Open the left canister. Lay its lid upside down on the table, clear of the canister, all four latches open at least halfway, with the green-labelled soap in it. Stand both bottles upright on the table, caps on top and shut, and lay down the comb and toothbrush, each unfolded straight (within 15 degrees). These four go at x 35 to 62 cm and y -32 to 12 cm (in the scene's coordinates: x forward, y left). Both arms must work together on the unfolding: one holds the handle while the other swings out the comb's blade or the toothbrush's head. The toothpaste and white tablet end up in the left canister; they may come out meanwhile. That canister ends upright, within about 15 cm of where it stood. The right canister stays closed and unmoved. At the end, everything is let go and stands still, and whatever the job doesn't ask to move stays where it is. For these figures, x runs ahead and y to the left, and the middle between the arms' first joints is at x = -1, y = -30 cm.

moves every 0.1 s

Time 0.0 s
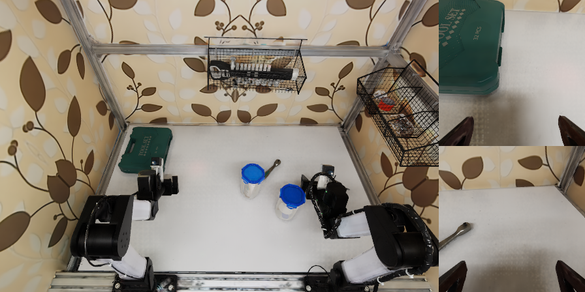C550 R596696377509533594600502490095 L448704381508558581600492495095

L502496488491498501500
L504493476482495502500
L512465480485495502500
L520442489491496502500
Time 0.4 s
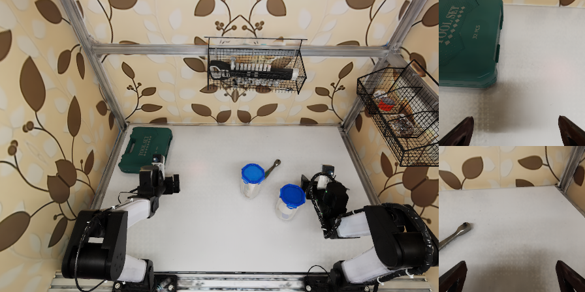C550 R596696377509533594600502490095 L451696379507564577600494497095

L524441491492497502500
L523449488490496502500
L521461484488495502500
L519464482488494503500
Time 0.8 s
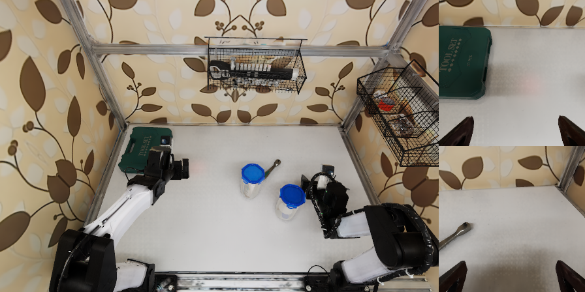C550 R596696377509533594600502490095 L462675379507565576600494496095

L524465483489493502500
L529464485491493502500
L541478484489494503500
L548494482486494504500
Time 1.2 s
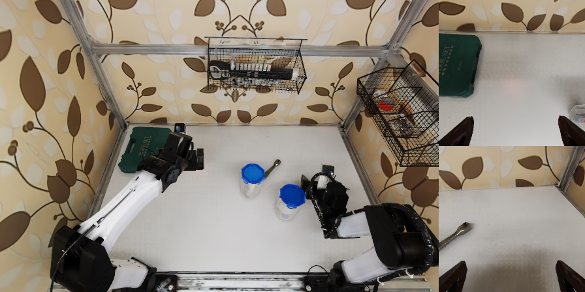C550 R596696377509533594600502490095 L477662377508569572600494495095

L553506480484495505500
L553508480485495506500
L554505483488495505500
L557503486490495504500
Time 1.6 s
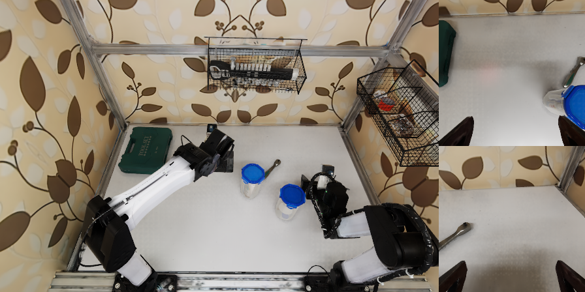C550 R596696377509533594600502490095 L498663373507577563600496493095

L555511487490495503500
L552519488490495504500
L546530487490496505500
L545535488491497506500
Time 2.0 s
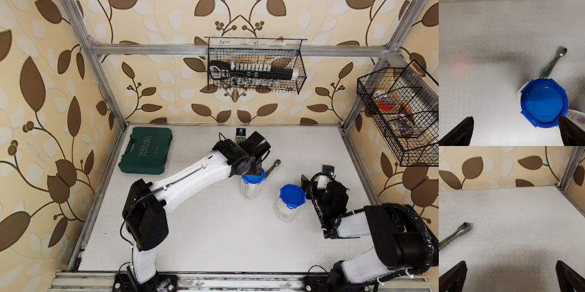C550 R596696377509533594600502490095 L522669370507583555600496492095

L535530490493498506500
L528522493495498505500
L511511495497497503500
L501503497499497503500
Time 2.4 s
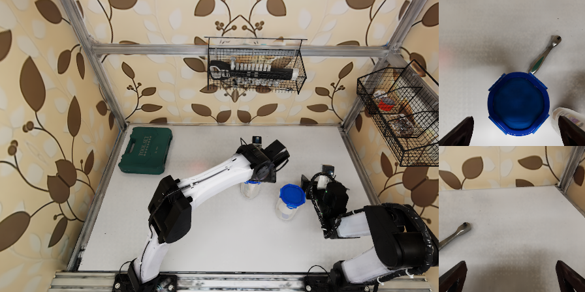C550 R596696377509533594600502490095 L533676369506586551600498492095

L494500497499497503500
L494499498499498503500
L495500498500498503500
L495500498500499503500
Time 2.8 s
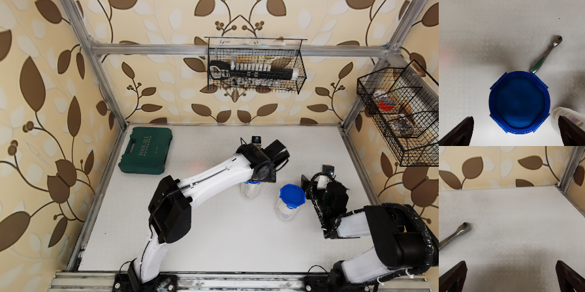C550 R596696377509533594600502490095 L532676368505586551600498493095

L495501498500499503500
L497501499
hold
hold
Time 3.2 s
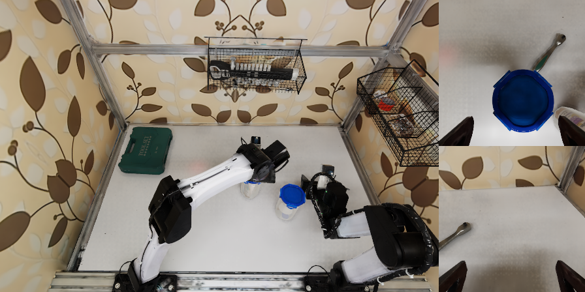C550 R596696377509533594600502490095 L531676368503586551600500494095

hold
hold
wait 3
L504504502
L508508505500499499500
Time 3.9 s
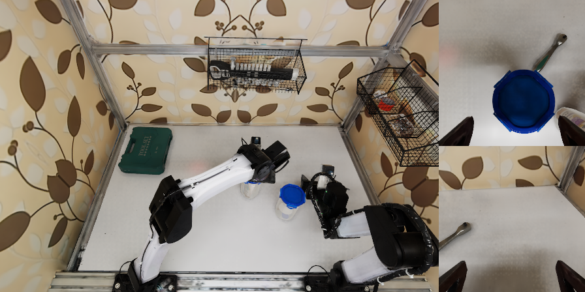C550 R596696377509533594600502490095 L531676368502586551600501494095

L511513508
L511514509
L508511508
L506507508
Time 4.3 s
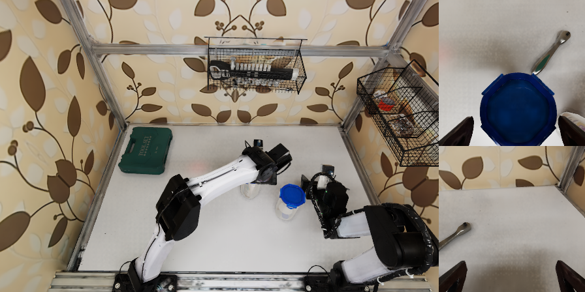C550 R596696377509533594600502490095 L534682370501587550600502494095

L504505509502500497500
L502506509
L500510508
L498510505
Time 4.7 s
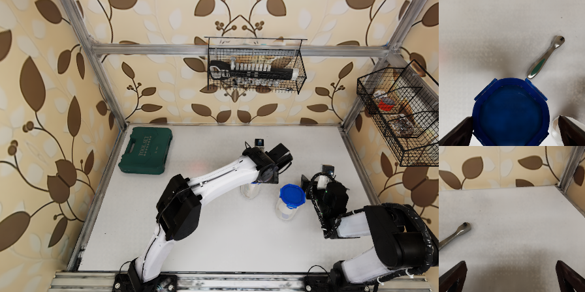C550 R596696377509533594600502490095 L536682371503585552600500495095

L497512505499500501500
L497515505
L497515504497501501500
L497515504497501502500
L497515504497501501500
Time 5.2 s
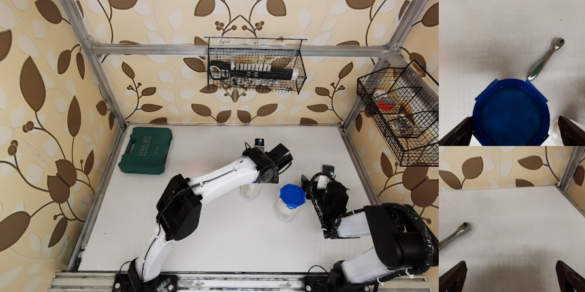C550 R596696377509533594600502490095 L536682372503585553600500495095

L497515504497500501500
L497515503497500501500
L497515503497500501494
L497514502497500501494
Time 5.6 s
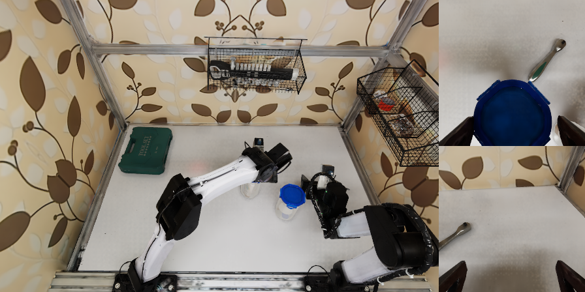C550 R596696377509533594600502490095 L535682373502584554600501495091

L499514500496501501488
L502513497496501500488
L502509495497501500488
L501509494496501501494
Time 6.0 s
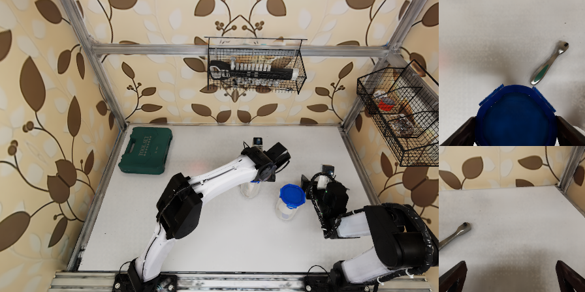C550 R596696377509533594600502490095 L535683374502584554600501496086

L501509494496501501494
L501509494496501501494
L501509494496501501504
L501509495496502501500
L501508495496502501500
L501509494496501501500
L501509494496501500500
L501509494496501500500
L501509494496501501500
L501509494496502501500
L501509494496502501500
L501509494496501501500
L501509494496501501500
L501509494496501501500
L505502496497504500500
L509496498498506499500
L501492495499510498500
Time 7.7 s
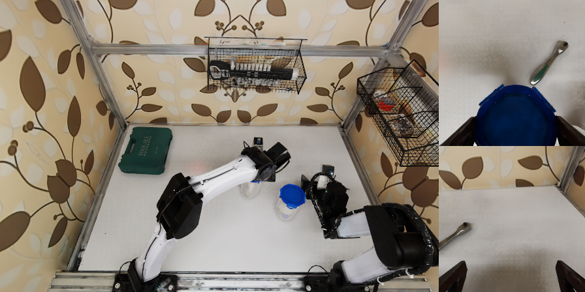C550 R596696377509533594600502490095 L535683374502584554600501494086

L492489492499513497500
L474491484498516498500
L459491478498518500500
L447493474497518502500
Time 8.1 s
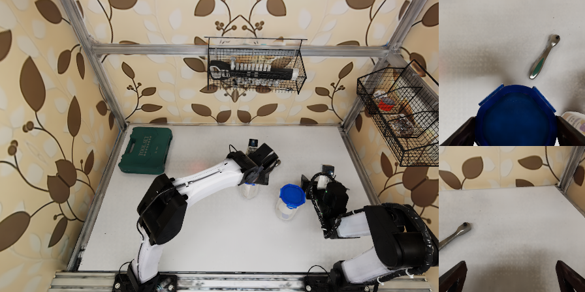C550 R596696377509533594600502490095 L529683371515584553598495480086

L439495473497518505500
L436496475498518507500
L436496476499517508500
L438497480500513507500
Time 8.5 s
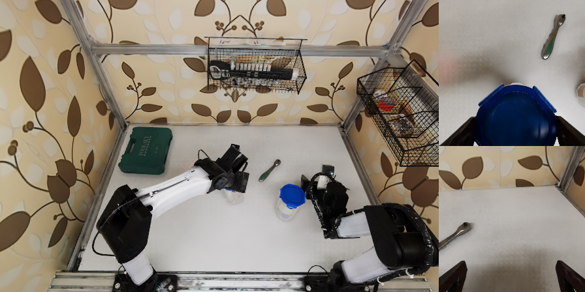C550 R596696377509533594600502490095 L512682365524584548594493466086

L441498482501509507500
L457503486501505507500
L470508489501503508500
L480510490499502509500
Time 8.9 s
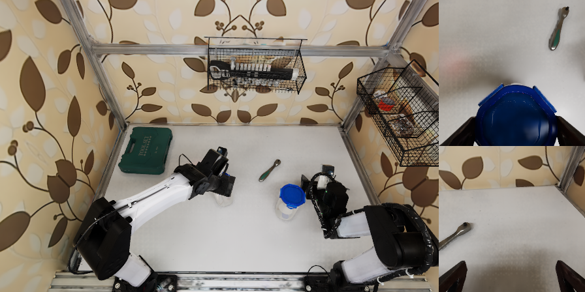C550 R596696377509533594600502490095 L504683363528583548592491461086

L480512490498501510500
L478512489497500511500
L478511489497500511500
L477511488496499511500
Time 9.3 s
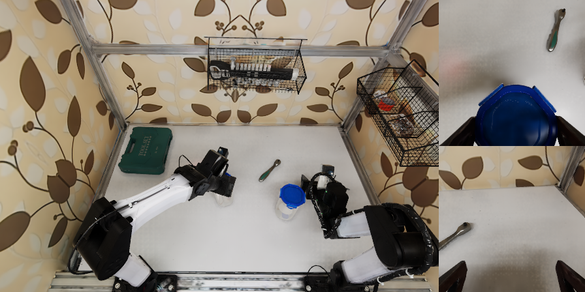C550 R596696377509533594600502490095 L504683363530582549591492459086

L477511488496499511500
L477511488496499511500
L477511488496499511500
L477511488496499511500
L477511488496499511500
L477511488496499511500
L477511488496498511500
L476511488496498511500
L476511488496498511500
L476511488496498511500
L500500500500500500500
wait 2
L496501497
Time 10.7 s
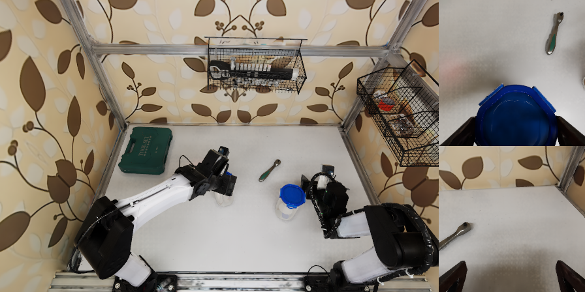C550 R596696377509533594600502490095 L505683364531581550591491459086

L494501496
L494502495498500502500
L495501496
L495501496
L495501496
L496501496
L496501496
L496501496
L497500497
L497500497
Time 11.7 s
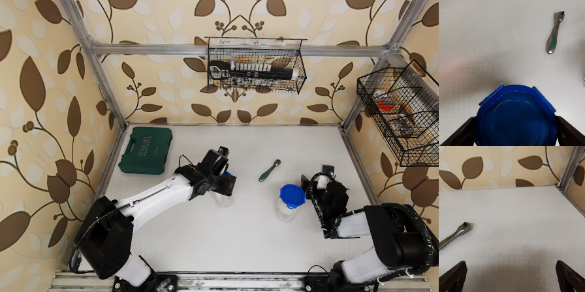C550 R596696377509533594600502490095 L505683364530581550591492459086

L497500497
L497501497
L498501498
L498501500
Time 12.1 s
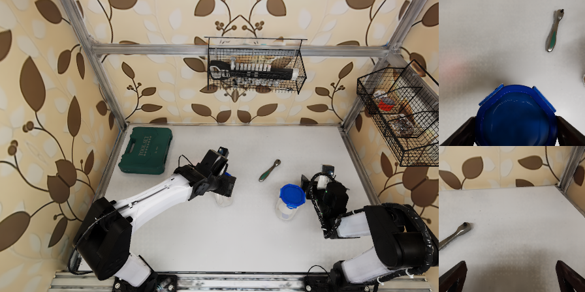C550 R596696377509533594600502490095 L505683363531582549590491458086

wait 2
L496500499500498504500
L493500498499498506500
L492497497498498508500
L492495497498498510500
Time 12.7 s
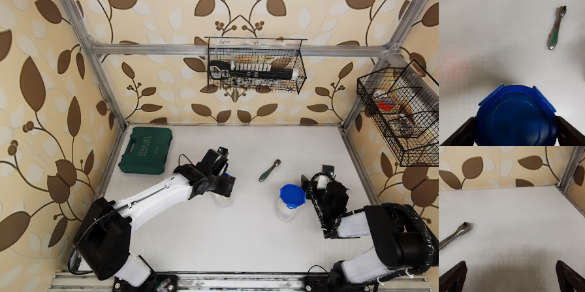C550 R596696377509533594600502490095 L503683362528584547591493459086

L490495496499498511500
L489495498501498509500
L490496501503498508500
L491496501503498507500
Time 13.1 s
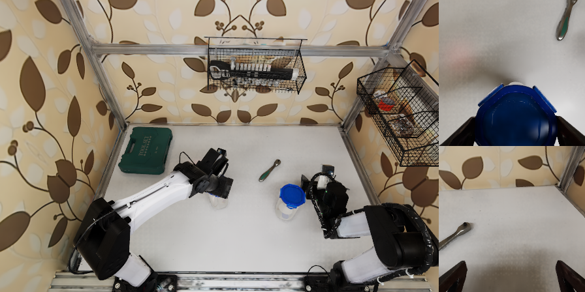C550 R596696377509533594600502490095 L500683361522587545592497461086

L492498502504499506500
L493501502504499506500
L494504502503499505500
L495507503503499505500
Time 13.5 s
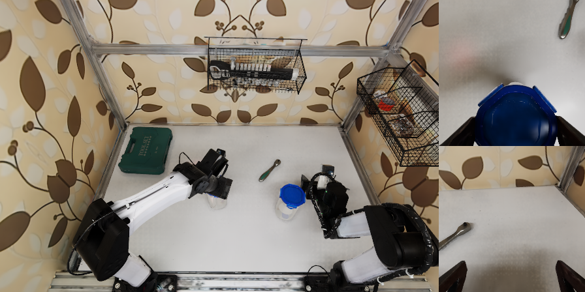C550 R596696377509533594600502490095 L500683360521587545592498461086

L495507503503499505500
L495507502503500505500
L495509501502500505500
L495509502502500506500
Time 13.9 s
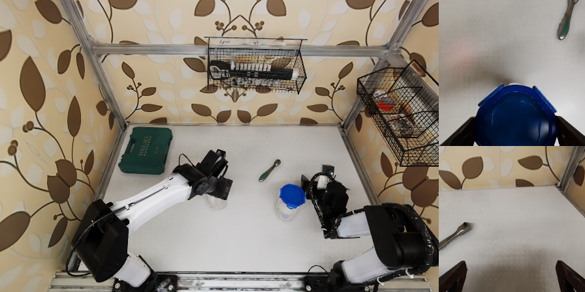C550 R596696377509533594600502490095 L500683360522586546592498461086

L495509502502500506500
L495509502501500506500
L495508502501500506500
L495508501501500506500
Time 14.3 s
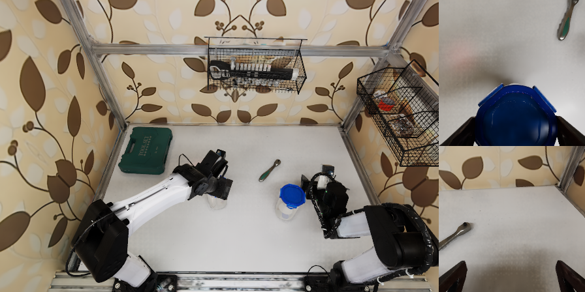C550 R596696377509533594600502490095 L500683360522586547592498461086

L495508501501500506500
L495508501501500506500
L495508501501500506500
L495508501501500506500
L495508501501500506500
L495508501501500506500
L495508501501500506500
L495508501500500505500
L495508501500499506500
L495508501500499507500
L497508501500499508500
L499507501500499508500
L501506502500499508500
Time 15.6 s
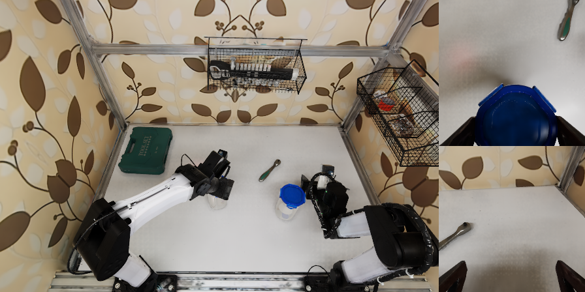C550 R596696377509533594600502490095 L501683361520586548592500461086

L502505502500498508500
L501504501500499507500
L502504501500499506500
L502504500499499504514
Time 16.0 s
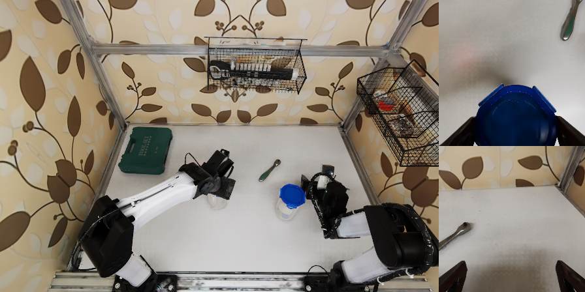C550 R596696377509533594600502490095 L501683361516586548592504461087

L502505501499500504507
L503503501500500502507
L512488510506500496500
L518478516510500492500
